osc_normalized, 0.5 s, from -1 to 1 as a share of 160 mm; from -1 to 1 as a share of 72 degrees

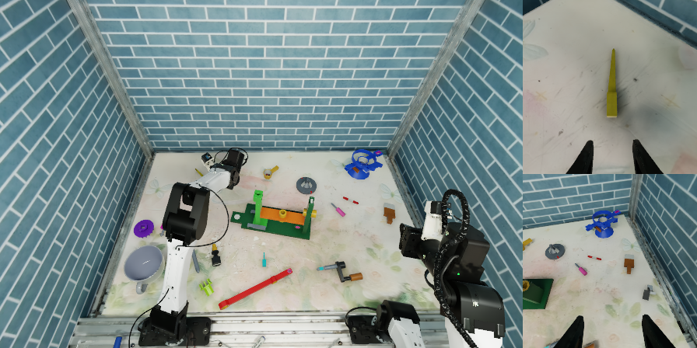R 188 -343 293, 84 -16 -52, -19 -98 0, 52. L 538 247 58, 51 49 -70, 70 -71 1, 37. Camera -126 62 903, 64 -1 -77, -1 -100 1

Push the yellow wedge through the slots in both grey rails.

[0.001, 0.000, -0.010, -0.001, 0.010, -0.004, -0.10, 0.100, 0.087, -0.126, 0.000, 0.000, 0.000, 0.22]
